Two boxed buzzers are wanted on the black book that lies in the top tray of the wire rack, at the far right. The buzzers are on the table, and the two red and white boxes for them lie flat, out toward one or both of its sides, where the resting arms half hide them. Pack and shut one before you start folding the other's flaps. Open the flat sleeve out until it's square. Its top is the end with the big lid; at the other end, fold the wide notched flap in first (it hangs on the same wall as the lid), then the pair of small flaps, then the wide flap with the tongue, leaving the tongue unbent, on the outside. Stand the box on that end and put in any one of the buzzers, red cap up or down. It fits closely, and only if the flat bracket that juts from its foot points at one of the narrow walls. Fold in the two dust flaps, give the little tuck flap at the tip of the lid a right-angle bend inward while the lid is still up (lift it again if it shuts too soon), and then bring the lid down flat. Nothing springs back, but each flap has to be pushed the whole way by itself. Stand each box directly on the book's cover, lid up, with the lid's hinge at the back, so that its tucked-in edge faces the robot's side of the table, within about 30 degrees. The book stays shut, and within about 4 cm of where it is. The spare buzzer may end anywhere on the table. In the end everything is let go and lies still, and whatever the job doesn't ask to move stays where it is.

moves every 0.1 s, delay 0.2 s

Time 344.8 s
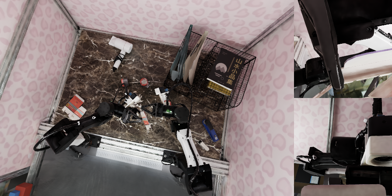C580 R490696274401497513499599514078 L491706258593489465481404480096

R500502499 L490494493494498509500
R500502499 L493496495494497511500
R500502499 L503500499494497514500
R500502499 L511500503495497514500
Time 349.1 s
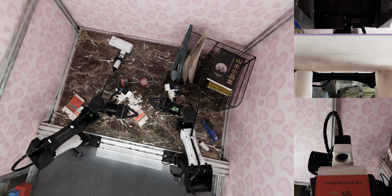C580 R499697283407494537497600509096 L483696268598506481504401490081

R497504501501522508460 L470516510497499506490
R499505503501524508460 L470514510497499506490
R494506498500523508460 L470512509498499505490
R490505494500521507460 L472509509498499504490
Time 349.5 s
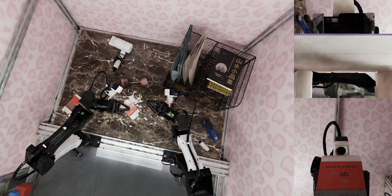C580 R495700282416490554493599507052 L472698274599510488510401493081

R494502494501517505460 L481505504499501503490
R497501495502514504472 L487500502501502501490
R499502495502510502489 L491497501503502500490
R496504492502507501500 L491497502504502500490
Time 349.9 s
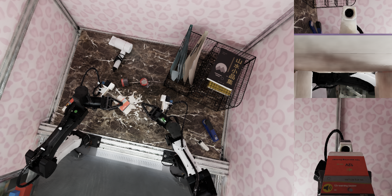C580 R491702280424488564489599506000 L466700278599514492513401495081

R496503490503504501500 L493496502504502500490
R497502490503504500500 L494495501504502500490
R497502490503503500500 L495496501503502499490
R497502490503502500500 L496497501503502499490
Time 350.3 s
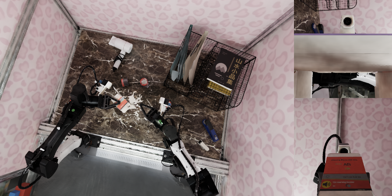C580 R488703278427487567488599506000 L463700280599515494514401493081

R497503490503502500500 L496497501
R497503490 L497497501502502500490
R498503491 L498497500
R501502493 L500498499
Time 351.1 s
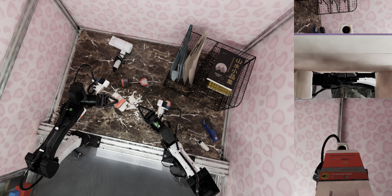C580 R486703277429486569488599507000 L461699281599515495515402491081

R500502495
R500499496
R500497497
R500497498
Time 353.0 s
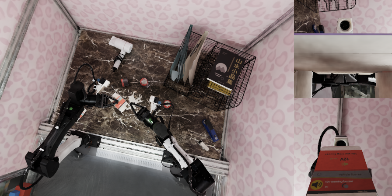C580 R473702278423486562488599508000 L461699281599515493514401490081

R473494506500495500500
R481495508
R489495506
R503501493
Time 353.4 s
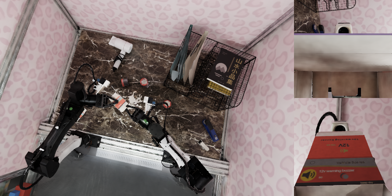C580 R467701278420486559488599507000 L461699281599515494514401490081

R513506482499499500500
R519510474
R513519482496499497500
R503528495494499495500
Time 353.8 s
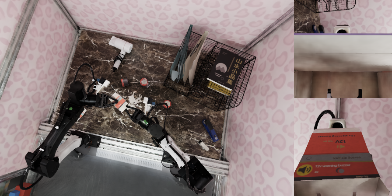C580 R470704273420487559489599506000 L461699281599515494514401490081

R497529503493500494500
R495541504491499492500
R494546505489499491500
R495541504490499492500
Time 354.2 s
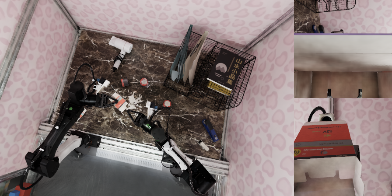C580 R471711271419494559493600501000 L461699281599515494514401490081

R485525511494499495500
R474509518497498498500
R476502518
R486484511502499503500
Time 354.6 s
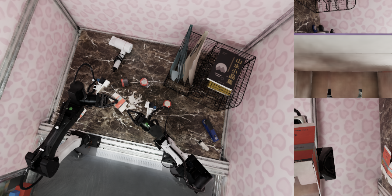C580 R468720273419503558499600494000 L461699281599515494514401490081

R499475502504500505500
R503468498506500506500
R504461496507500507500
R497467503506500506500
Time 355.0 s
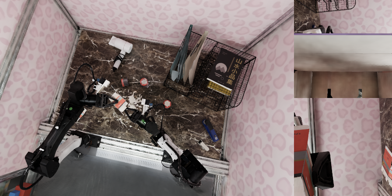C580 R466714275418498557496600498000 L461699281599515494514401490081

R488476511504500504500
R487485512502500502500
R490492510
R504495499501500501500
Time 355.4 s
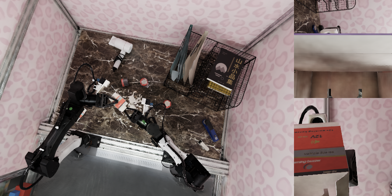C580 R464707276418492557492600503000 L461699281599515494514401490081

R513492492502501502500
R522489486502501503500
R527486482503502504500
R522470486506502506500
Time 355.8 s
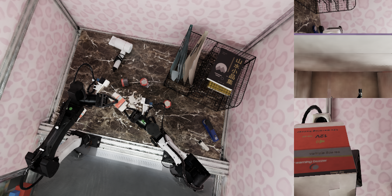C580 R467706273418491557491600503000 L461699281599515494514401490081

R517459491508501508500
R513451495510501509500
R511449495510501510500
R494458507507500507500
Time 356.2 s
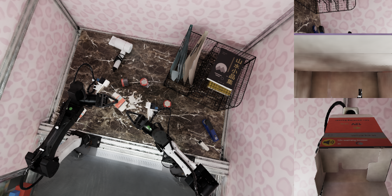C580 R473694268420478556482597513000 L461699281599515494514401490081

R479467518504499504500
R480481519
R486504514497499498500
R493518506495500496500
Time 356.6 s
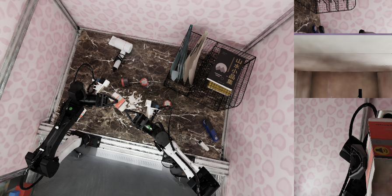C580 R470684271421471555477596519000 L461699281599515494514401490081

R494526505494500495500
R494535506492500494500
R488531512493499494500
R483520517495499496500
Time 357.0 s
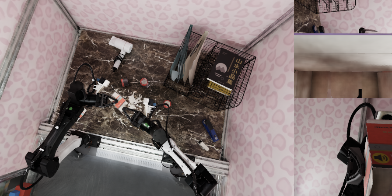C580 R469690272420475555480597515000 L461699281599515494514401490081

R486509514497499498500
R491499510
R505502498499500500500
R513508491498501499500
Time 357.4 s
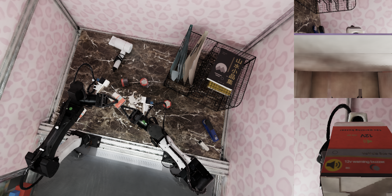C580 R466695275419480556484598511000 L461699281599515494514401490081

R518513487
R515510491
R512508495498501499500
R511508496
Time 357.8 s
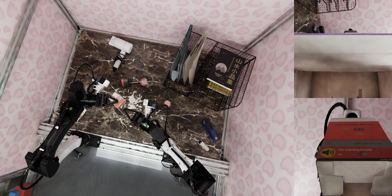C580 R470699271419482556485598510000 L461699281599515494514401490081

R512507494
R511507495498501499500
R509506497
R508505498
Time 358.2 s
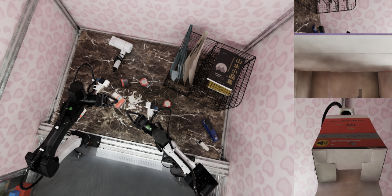C580 R473701268419484557486599509000 L461699281599515494514401490081

R508508499
R508508498498501499500
R508506498
R505502499
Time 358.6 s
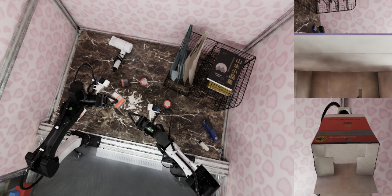C580 R475702266419484557487599508000 L461699281599515494514401490081

R503502502
R502502503
R502502503
R502502503
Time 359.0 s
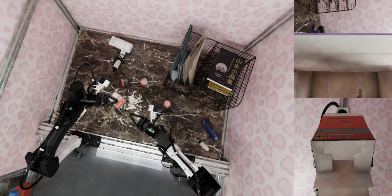C580 R476703266420484558487599509000 L461699281599515494514401490081

R502502503
R502502502
R501502501
hold
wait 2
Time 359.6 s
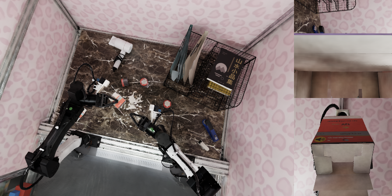C580 R476703266420484558487599508000 L461699281599515494514401490081

R498500500499504500500 L498499501502494499490
R497500499499508501500 L497498501504488498490
R495500496500510501500 L496496501505484498490
R495500493501510501500 L496490503506482497490
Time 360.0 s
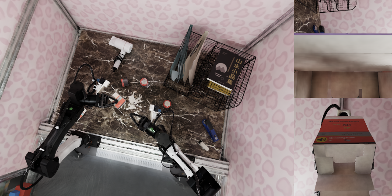C580 R475703265421484559486599507000 L460702280599515498515401493081

R498499493502511501500 L495488506506481497490
R500497493502511501500 L495491507505480497490
R500496491503510501500 L495492507504479497490
R500496489503509501500 L495491507505479497490
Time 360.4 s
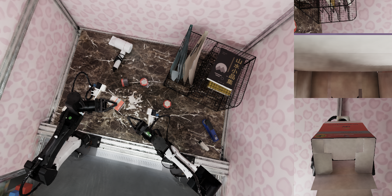C580 R472704262424485563487599507000 L459701278599513510514401492081

R493494495503506501500 L495491510504483497490
R485492503503503500500 L495491512504487498490
R480490511503502500500 L496492513503491498490
R474486513 L497493510503494499490
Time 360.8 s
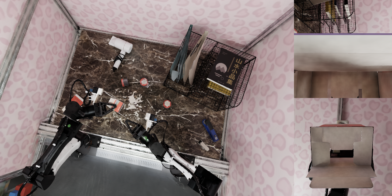C580 R469705259426486565488599508000 L459701277596512524514401492081

R487483519503504502500 L498493508503495498490
R500485524503507502500 L498493507503496498490
R509487529503510502500 L499493506503497499490
R510489533503511501500 L499495503503498499490
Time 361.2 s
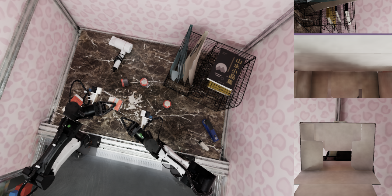C580 R465704263427485566488599509000 L458700278596512526514401492081

R501488530502508501500 L500497501
R495487528503507501500 L500497500
R487487524503504501500
R481489520502503501500
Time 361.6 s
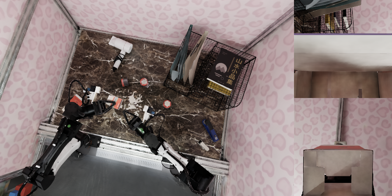C580 R467702272432484572488599510000 L458699280595510529514401490081

R486490514502502501500 L500500498
R491490508502502501500 L500500498
R496491504 L501501496
R496491503 L501500496
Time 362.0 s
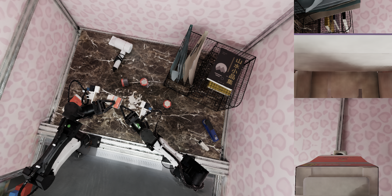C580 R464702276434485573489599510000 L458699281595510531514401490081

R508493500502502501500 L501501496
R517495496502503500500 L501501496
R523497493502503500500 L501501496
R520499493502503500500 L501501499
R517501494501503500500 L500502502
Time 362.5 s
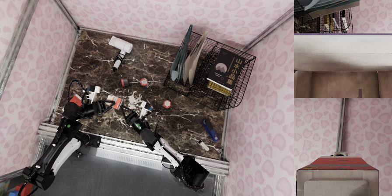C580 R467701275435484574488599511000 L458698279596509527513401489081

R514503495 L499502503
R516503494 L499502504
R516500495502503500500 L499502504
R514499496 L499501504
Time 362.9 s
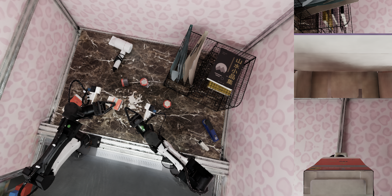C580 R471702273436484575488599511000 L458699278596509526513401489081

R513500496 L499501503
R513500497 L499501502
R513499496
R510498496
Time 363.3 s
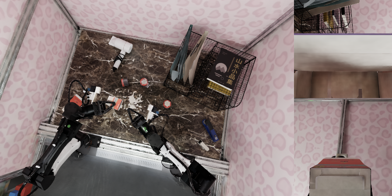C580 R474703273437484576489599512000 L458699279596510528513401489081

R506498497
R503500498
R503501498
R503501498
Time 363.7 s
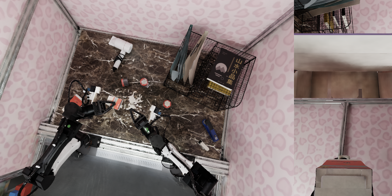C580 R476702272437483576488598512000 L458699279595510528513401489081

R503501498
R502500499
R502498499
R501498500
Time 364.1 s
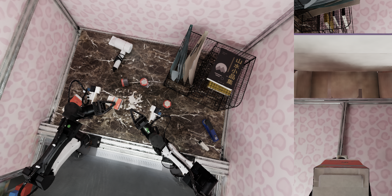C580 R476703272437483576489599513000 L458699279595510528513401489081

hold
hold
hold
hold
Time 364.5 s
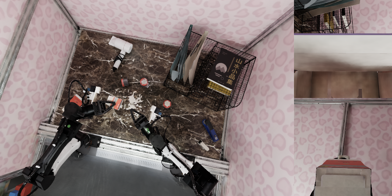C580 R477702272438482576489598513000 L458699279595510528513401489081

R509506489499493498500 L500502501499499501490
R518512479498485496500 L499503503498498501490
R515512480498485496500 L499503503
R511509486497488498500 L500501502
R507511492496492498500 L500500500
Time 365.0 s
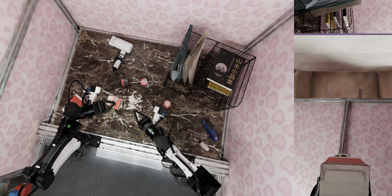C580 R484702269434481573489598515000 L458699280595511529514401490081

R513521489494488494514 L503511502499496507490
R519523484495483491511 L506522503499492514490
R519525485495480487508 L510528502501490520490
R514528486494479484500 L511527503503488523490
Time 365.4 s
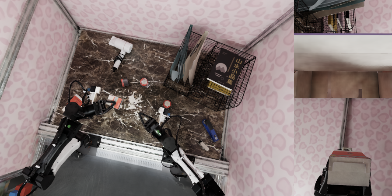C580 R492704267428483567491598515012 L460705279593519531522403493081

R507532490493479480500 L512524506506487525490
R504533493493480478500 L511523507507486526490
R504527496495481478514 L511523507508487526490
R505521498497482479514 L511523507508487525490
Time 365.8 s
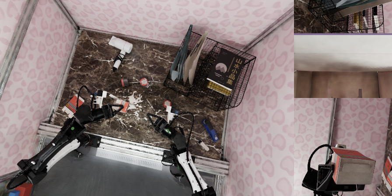C580 R499711267418499558507599511015 L466714276584540536546411491081

R507522498497483479508 L511522506508487525490
R508524497496484479500 L512521505507488524490
R509524496497484479500 L512520504507488524490
R510523496497485479500 L512520504507488524490
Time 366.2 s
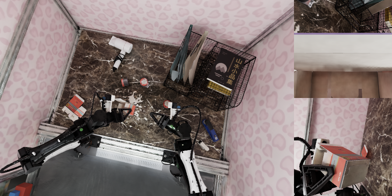C580 R504715269414516548525596513025 L472724273569559543568428489081

R511523496498485478515 L512521503506488524490
R512522495500485477515 L512522502506487524490
R512521495501484477508 L511522502506487524490
R513521495502484477500 L510523501505488524490
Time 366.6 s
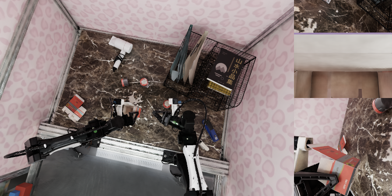C580 R508719272415534539544587520039 L479733271550572549585448490081

R514521496502484476500 L508523500505488525490
R516521497503485475500 L507524499505488526490
R516520498503485475515 L507524498506488526490
R517520498502485475515 L505525497506488527490
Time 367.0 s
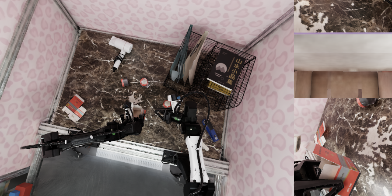C580 R512722274420551530559573533043 L486742269528580554596471494081

R518520499501485475508 L506525498506489525490
R519520499501486475500 L508524498506489524490
R519520499500487475500 L506525499505491518490
R519519499500487475500 L505526500505492514490
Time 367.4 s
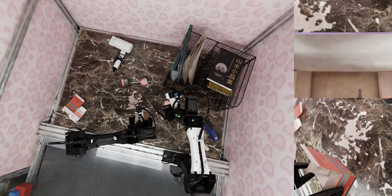C580 R517726277429566525569557545054 L493750267509582557599490499081

R519518500499487475516 L497522501504494509490
R518518500499487475516 L497518503504495505490
R517518499499487475508 L493515503504497504490
R518518499499487475500 L492516503504497504490
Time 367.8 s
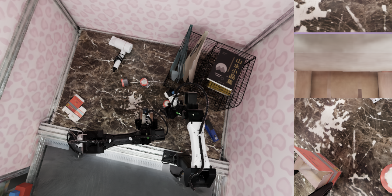C580 R523730280444580522574537556069 L496758266499582558600498504081

R519518500499488475500 L490515503503498505490
R520517502499488474500 L490513502503498506490
R519517502498488474515 L491508502503498505490
R519516503499488474515 L492506502503498505490
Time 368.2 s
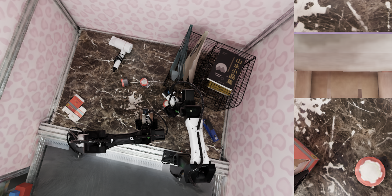C580 R528735282464591520572513568073 L496760266500581558600497505081

R518516502498488475509 L491506502503498505516
R517516501499488476500 L491506502503498505516
R515515502499488477500 L492505502503499505512
R514515503499488478500 L493503501502499505500
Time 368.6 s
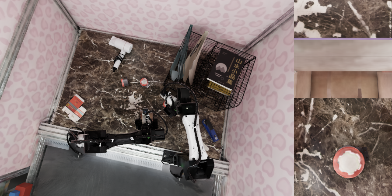C580 R532739284481596519566498576085 L496761266499581559600498506095

R511513501498492484500 L495495494501502502500
R508510498497495489500 L497488486501504500500
R505508495496498494500 L500482480500506498500
R502508493495499496500 L501476478500506496500
